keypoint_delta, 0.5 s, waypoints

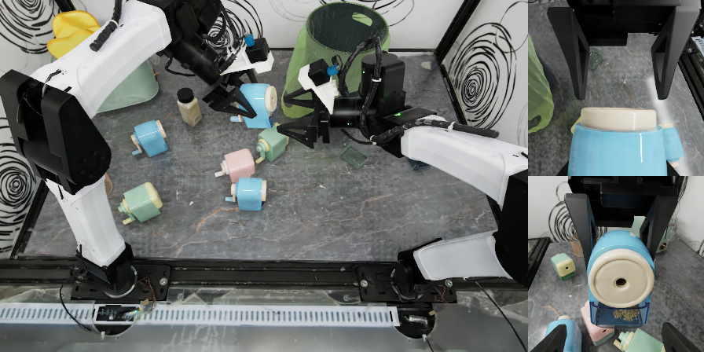R 47 483 416, -95 25 19, 21 3 98, 80. L -22 471 436, 71 68 -18, -21 -3 -98, 57. Camera 703, 0 87 49, 100 0 0

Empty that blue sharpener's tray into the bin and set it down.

R484507505502502516501500492 L500499499504502518496502486
